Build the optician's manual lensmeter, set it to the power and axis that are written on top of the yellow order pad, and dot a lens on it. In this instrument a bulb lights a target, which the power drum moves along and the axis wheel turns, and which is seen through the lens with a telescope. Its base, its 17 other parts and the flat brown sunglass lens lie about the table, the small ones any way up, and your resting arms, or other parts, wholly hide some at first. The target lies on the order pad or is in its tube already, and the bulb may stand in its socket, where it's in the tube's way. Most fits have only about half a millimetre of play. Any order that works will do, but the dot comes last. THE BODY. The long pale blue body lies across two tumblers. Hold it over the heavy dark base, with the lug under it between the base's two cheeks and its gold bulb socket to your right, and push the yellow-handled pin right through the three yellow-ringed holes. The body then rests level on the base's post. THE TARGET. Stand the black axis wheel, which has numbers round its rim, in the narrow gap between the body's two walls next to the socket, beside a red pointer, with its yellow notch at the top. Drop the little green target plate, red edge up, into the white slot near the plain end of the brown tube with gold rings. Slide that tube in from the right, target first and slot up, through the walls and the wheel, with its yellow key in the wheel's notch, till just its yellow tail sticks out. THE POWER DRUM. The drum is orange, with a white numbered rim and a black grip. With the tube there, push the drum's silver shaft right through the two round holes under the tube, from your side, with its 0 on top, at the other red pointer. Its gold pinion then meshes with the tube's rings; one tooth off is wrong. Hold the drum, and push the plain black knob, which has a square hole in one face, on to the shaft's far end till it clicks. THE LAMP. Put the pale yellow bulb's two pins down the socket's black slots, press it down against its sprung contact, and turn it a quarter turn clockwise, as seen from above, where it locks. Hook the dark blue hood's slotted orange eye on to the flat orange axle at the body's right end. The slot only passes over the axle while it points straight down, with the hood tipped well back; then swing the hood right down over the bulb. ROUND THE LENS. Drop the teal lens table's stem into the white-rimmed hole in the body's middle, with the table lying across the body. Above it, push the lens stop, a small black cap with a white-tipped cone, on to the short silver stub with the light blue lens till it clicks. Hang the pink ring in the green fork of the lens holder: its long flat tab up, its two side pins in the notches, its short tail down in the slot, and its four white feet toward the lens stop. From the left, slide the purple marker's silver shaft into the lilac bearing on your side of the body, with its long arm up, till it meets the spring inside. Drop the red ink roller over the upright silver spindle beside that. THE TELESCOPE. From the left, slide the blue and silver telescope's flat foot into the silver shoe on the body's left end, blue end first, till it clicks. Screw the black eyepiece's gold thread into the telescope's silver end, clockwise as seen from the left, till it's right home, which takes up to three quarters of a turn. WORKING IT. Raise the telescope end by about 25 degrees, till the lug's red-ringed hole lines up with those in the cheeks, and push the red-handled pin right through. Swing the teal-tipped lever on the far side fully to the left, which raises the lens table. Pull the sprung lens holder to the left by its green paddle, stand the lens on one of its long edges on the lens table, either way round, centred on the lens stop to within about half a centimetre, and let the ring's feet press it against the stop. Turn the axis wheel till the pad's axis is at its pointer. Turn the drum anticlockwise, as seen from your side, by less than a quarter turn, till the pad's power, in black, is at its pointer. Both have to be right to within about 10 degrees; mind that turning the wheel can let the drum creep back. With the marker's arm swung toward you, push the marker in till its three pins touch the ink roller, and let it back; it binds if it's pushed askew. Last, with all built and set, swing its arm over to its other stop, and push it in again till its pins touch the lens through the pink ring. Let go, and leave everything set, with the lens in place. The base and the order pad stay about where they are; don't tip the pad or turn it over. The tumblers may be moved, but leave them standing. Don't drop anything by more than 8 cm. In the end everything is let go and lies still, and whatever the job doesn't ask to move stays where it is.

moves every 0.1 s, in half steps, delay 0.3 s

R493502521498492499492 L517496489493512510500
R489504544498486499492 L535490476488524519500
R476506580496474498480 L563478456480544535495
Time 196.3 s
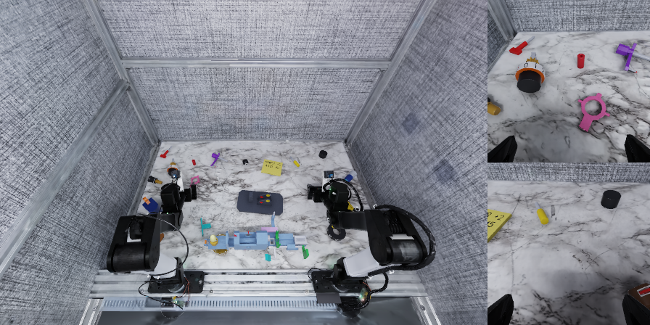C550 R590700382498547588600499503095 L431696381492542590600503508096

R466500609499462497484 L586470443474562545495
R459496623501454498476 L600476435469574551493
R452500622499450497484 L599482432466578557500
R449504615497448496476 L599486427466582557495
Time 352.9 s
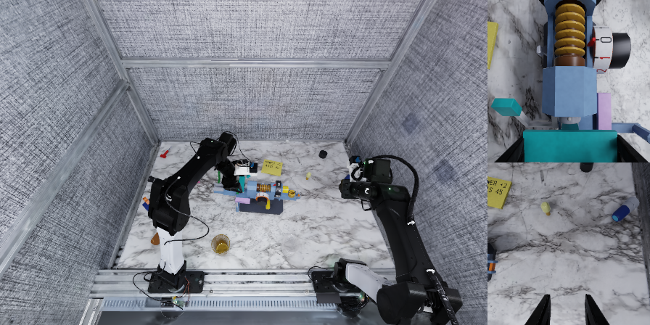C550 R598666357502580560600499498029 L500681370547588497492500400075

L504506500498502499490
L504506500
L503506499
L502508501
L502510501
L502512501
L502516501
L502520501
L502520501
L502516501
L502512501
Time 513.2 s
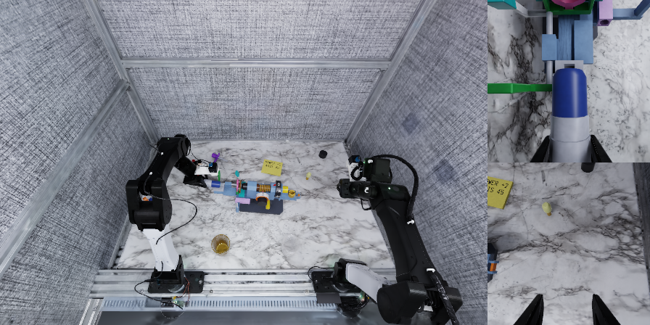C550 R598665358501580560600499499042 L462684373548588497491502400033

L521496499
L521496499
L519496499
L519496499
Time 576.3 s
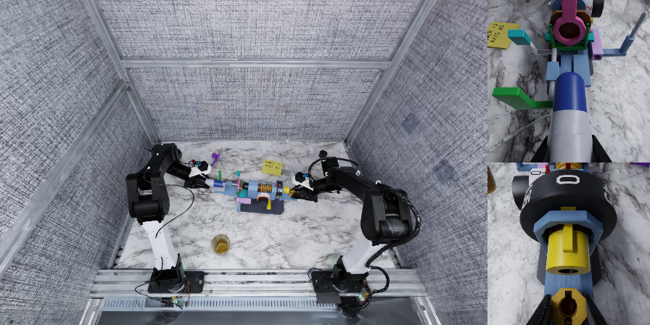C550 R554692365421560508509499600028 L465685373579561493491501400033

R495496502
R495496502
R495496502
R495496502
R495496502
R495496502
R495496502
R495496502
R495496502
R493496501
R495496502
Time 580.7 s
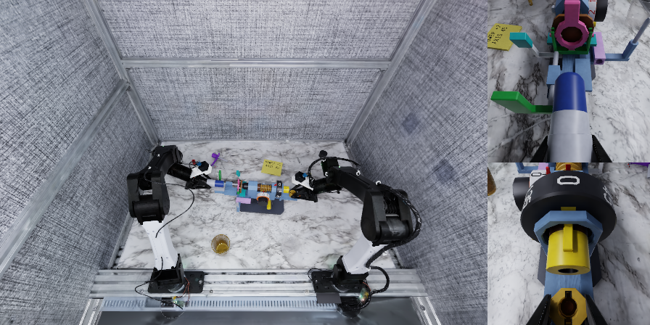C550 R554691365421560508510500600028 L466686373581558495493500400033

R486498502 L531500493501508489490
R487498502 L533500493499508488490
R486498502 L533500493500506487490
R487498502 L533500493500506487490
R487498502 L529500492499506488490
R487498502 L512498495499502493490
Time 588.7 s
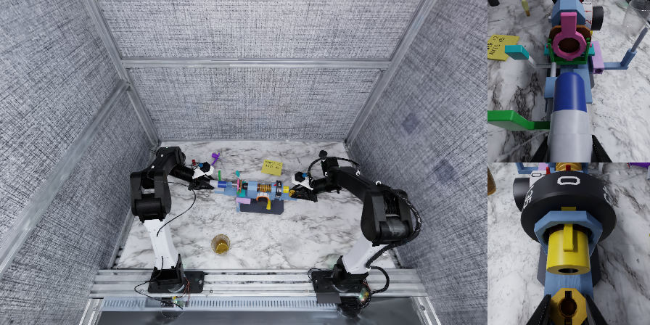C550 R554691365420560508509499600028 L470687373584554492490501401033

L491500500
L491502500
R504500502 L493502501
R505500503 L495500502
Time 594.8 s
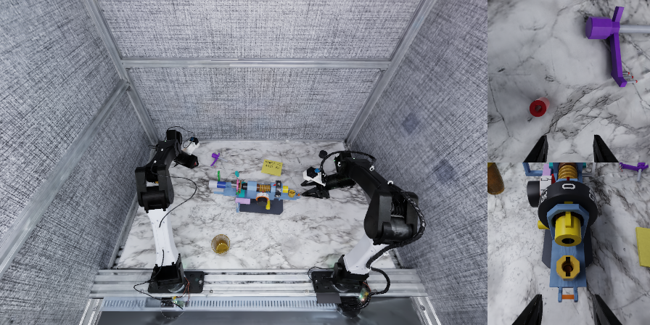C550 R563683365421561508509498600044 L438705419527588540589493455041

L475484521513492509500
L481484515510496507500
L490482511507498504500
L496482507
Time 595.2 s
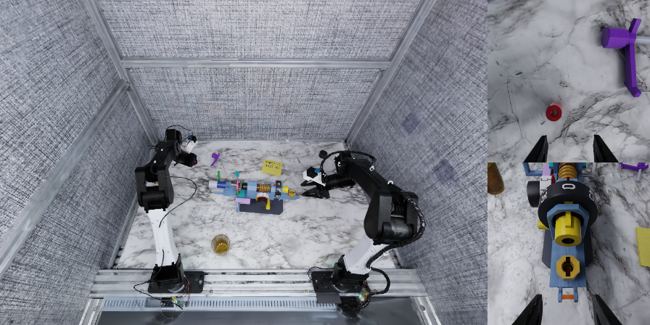C550 R563683365421561508509498600044 L435704421523587544591497460041

L500482504
L501484503
L502484501
L502484501
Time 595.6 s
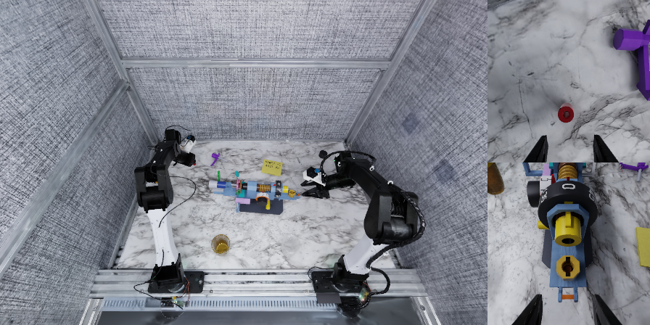C550 R563683365421561508509498600044 L433704423520587546592500461041

L502486501
L502492501
hold
hold
hold
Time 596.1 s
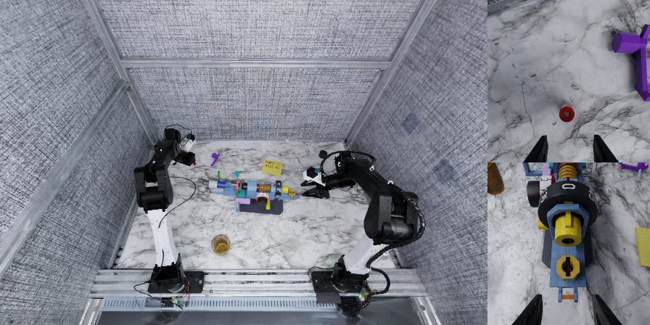C550 R563683365421561508509498600044 L433703423519586547592501461041

L503518506498490499500
L506534514496480500500
L506534514497480501500
L504544513496478500500
L507556513493480501500
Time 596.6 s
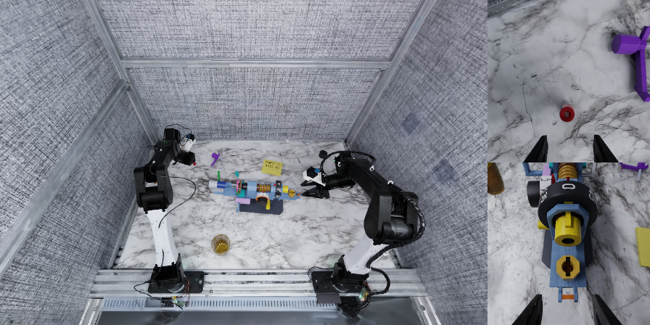C550 R563683365421561508509498600044 L433702423519586548593500463041

L508566511491480500500
L506576510488482501500
L504574505488486501500
L504570505490490502500
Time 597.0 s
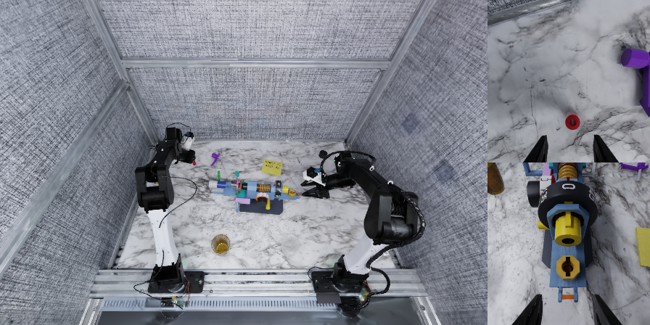C550 R563683365421561508509498600044 L433702426514585551596501472041

L503562506493492501500
L505560507493494501500
L506566505493496501500
L509566505492498503500
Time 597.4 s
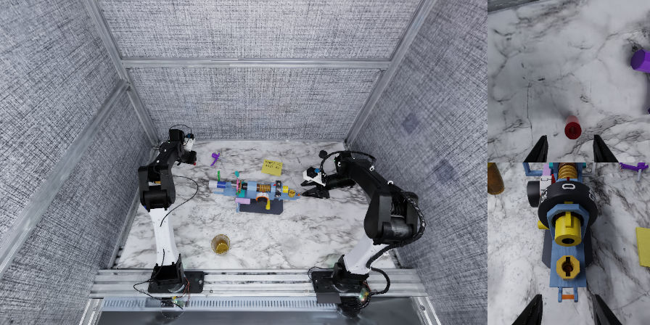C550 R563683365421561508509498600044 L433705427512585551597500477041

L509560505492498503500
L508556502492498503500
L506550501493498501500
L505546503495498502500
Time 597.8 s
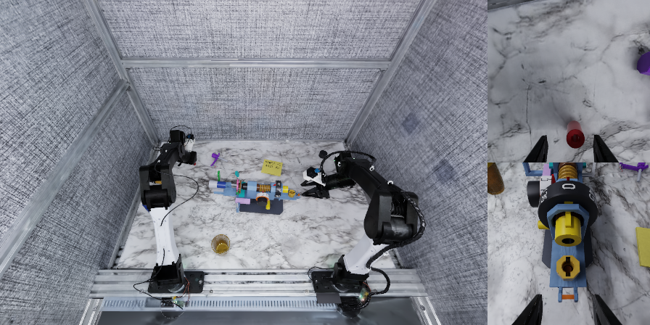C550 R563683365421561508509498600044 L433708428511585551598500479041

L505546503495498502500
L504546500493498501500
L505542498493500501500
L504526497
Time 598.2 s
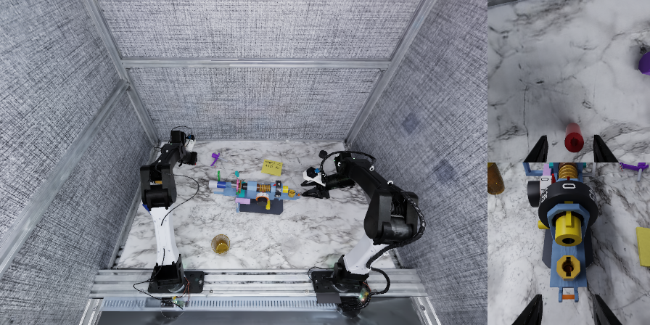C550 R563683365421561508509498600044 L433709428511585551598500479041

L502506501
L499494502
L499494502
L499494502
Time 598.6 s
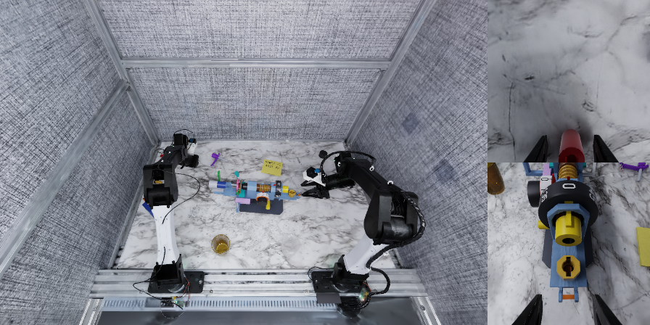C550 R563683365421561508509498600044 L434715427511587547598499479041

L499494502
L500494500
L500496500
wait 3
L500498500500500500466
L500498500500500500466
L500496500500500500483
L500498500500500500491
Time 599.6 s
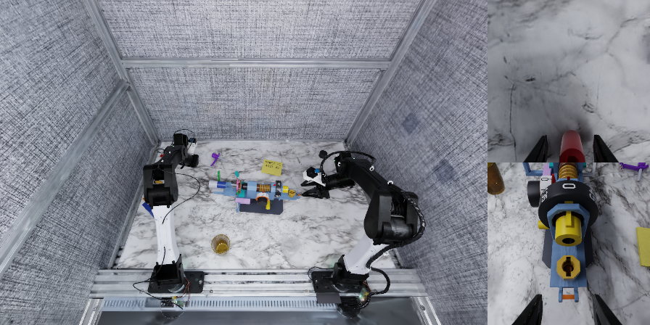C550 R563683365421561508509498600044 L434715428510587548598500479032

L500498500500500500491
L500498500500500500491
L500482500
L500466500
L499446497
L501430494
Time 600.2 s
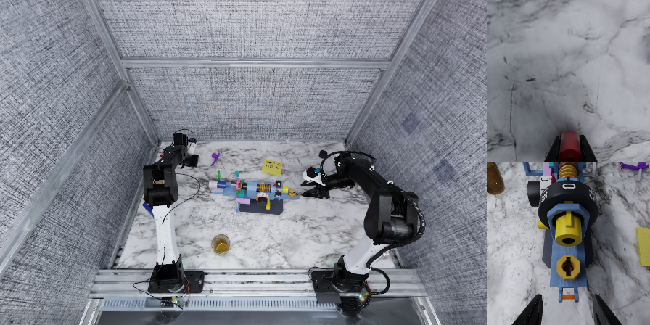C550 R563683365421561508509498600044 L434715428510587548598500479016

L501442489
L500458487
L501474485
L500482487
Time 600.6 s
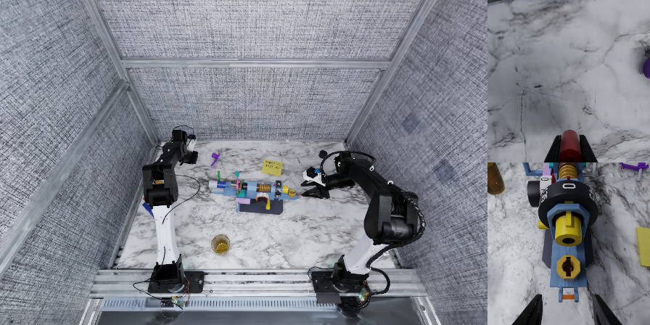C550 R563683365421561508509498600044 L434709430510587549598500479016

L501482489
L500482491
L501482494
L500486496
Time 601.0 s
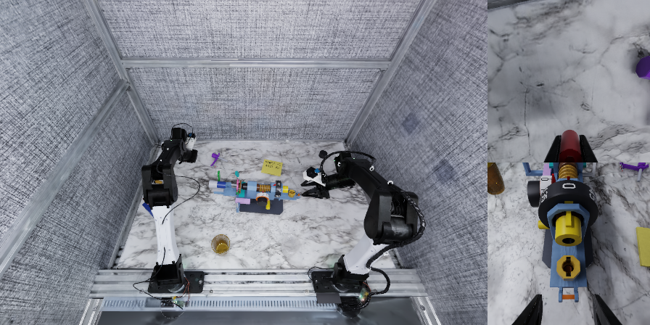C550 R563683365421561508509498600044 L434707429510587548598500479016

L500496496
L499506497
L499510497
L499510497
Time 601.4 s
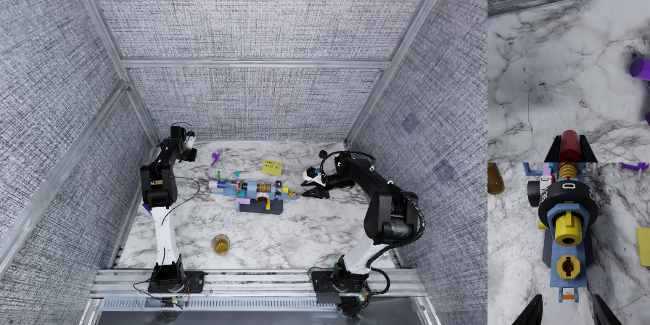C550 R563683365421561508509498600044 L434704428510587549598500479016

L501510498
L501508498
L501508498
L501508498
L501508498
L501508498
L512496481497506501490
L525482466497510501490
L547454441500520500490
L565416428504528500490
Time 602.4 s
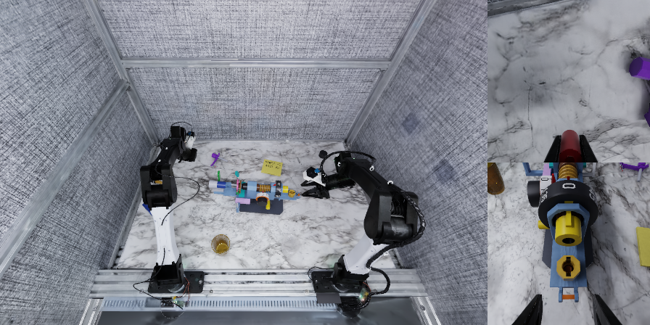C550 R563683365421561508509498600044 L434704428510587548598500479016

L576394420509534500490
L579392417507536499490
L578408412504536497490
L576424406499536497490
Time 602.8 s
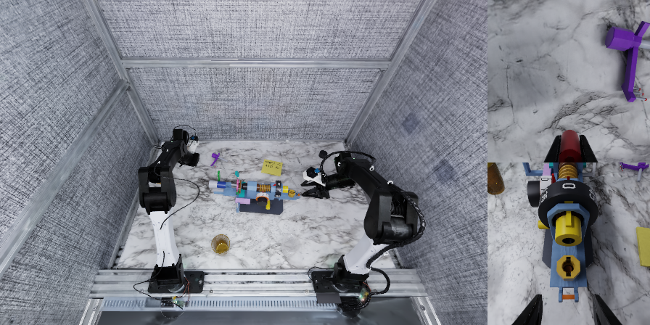C550 R563683365421561508509498600044 L440701417513589544596500472016

L570442410496532498490
L563452418496530498490
L557458426496528498490
L554464427496528498490
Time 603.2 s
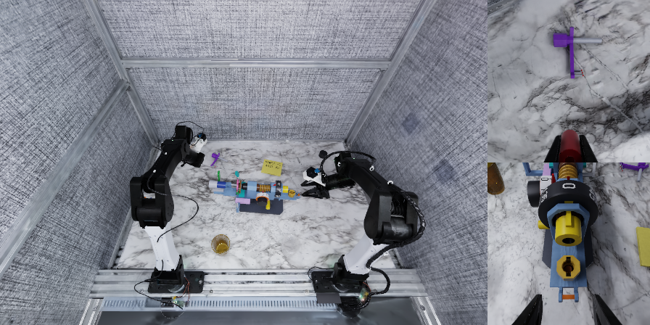C550 R563683365421561508509498600044 L452685405520587544590501456016

L556468423496528498490
L559468422496528498490
L560472421497528496490
L559474422497528496490
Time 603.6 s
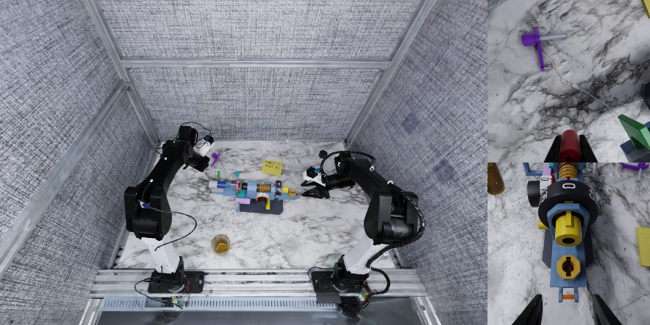C550 R563683365421561508509498600044 L461678393526588541583502444016

L559480422495526497490
L559484422495526497490
L560490421495528497490
L559494418495528497490
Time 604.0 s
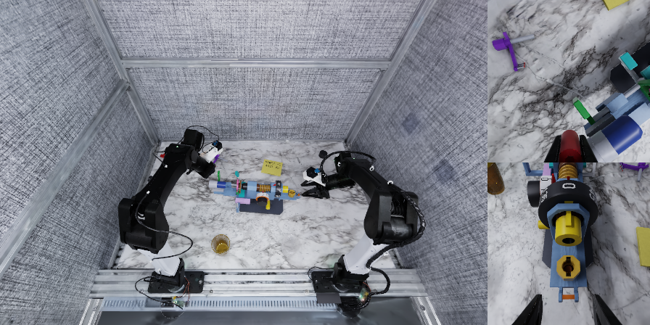C550 R563683365421561508509498600044 L469673382531588537575502434016

L558494420497528496490
L559494422497526496490
L559496422497526496490
L558496424496526498490
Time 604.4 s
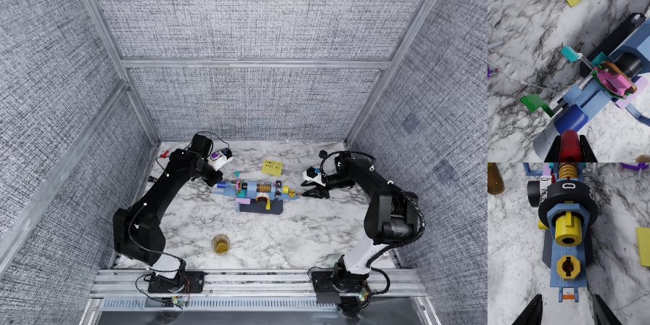C550 R563683365421561508509498600044 L479671370535588532565501424016

L552498430496524498490
L545498440496520498490
L530498455496512498490
L523506465496508498490
